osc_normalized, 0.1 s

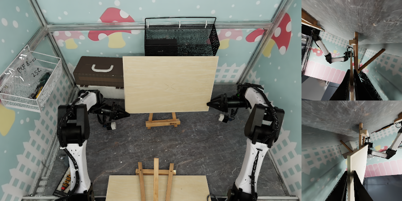R 460 -271 149, 20 92 -34, -87 33 37, 15. L 407 164 121, -2 -95 -31, 92 10 -37, 8. Camera -122 44 880, 64 0 -77, 0 -100 0

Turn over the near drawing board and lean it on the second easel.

[-0.003, -0.001, -0.011, -0.007, 0.006, 0.003, 0.82, -0.003, 0.001, -0.006, 0.000, 0.000, 0.000, 0.94]
